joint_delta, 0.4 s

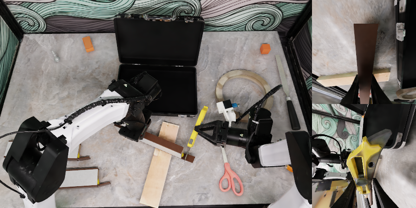R joints 3 104 23 47 -68 49, 286 -133 75, 27 94 -21, 11 -25 -96, 35. L joints -38 113 84 -59 7 -103, 280 56 65, -4 -11 -99, 90 -43 1, 22. Camera -1 7 840, 45 0 -89, 0 -100 0

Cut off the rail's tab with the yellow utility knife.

R499532501533497493465 L491508499501481492478
